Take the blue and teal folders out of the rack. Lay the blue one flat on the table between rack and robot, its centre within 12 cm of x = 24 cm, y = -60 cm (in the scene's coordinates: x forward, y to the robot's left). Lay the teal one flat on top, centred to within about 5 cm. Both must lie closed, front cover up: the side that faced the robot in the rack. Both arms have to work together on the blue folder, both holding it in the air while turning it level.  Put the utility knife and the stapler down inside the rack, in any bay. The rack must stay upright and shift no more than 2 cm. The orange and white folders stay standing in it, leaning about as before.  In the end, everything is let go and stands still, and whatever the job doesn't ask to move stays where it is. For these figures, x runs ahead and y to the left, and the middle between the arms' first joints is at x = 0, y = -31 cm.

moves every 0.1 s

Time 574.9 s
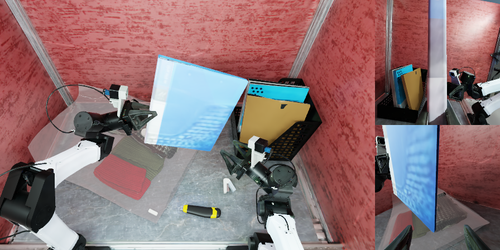C550 R535650352430488571569515571060 L479620363596471504499483401020

R482477493503485509500 L468493483491501504490
R486482494503488507500 L475495489492500503490
R486476493504487507500 L476493488492500502490
R484471492505486507500 L474494488491501502490
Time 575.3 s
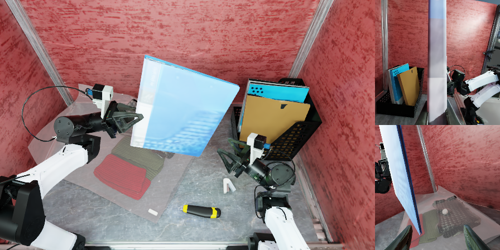C550 R531647352424483562559520578060 L470615355597475501497485401020

R482468491505484507500 L468494488489501503490
R485474492504487506500 L475496493490500502490
R485474491503486506500 L486499499490499500490
R483473491502484505500 L495503505489499498490
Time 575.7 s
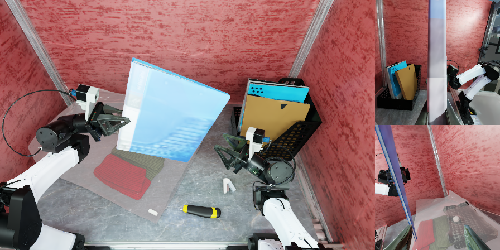C550 R527640351418477552547522585060 L464613350598479499496487401020

R482470491503483505500 L497504511488498497490
R487478492502488504500 L497505515487497497490
R489484492501489503500 L497505517487497497490
R490486493500490502500 L497505518487496496490
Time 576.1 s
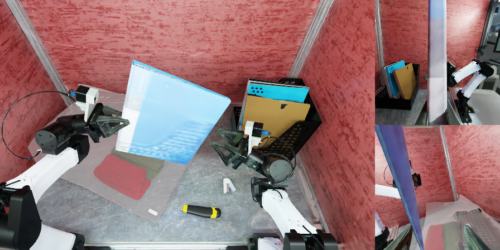C550 R523634350413472541536520591060 L464613348598480498495486401020

R490486495500490501500 L497504517487496496490
R491487496499491501500 L498503517488496496490
R492489496499492501500 L498500514491497496490
R492491496498493501500 L499498511494497497490
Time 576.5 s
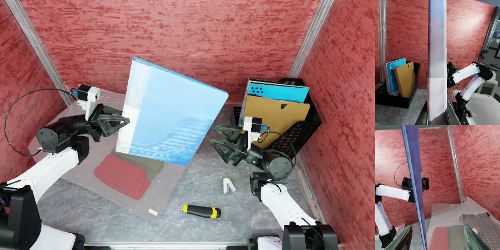C550 R521630349411471534529519594060 L463614351598478501496478402020

R492492497498493501500 L499499507497498498490
R492492497498493501500 L500500505
R494495499498495500500
R496497499498496500500
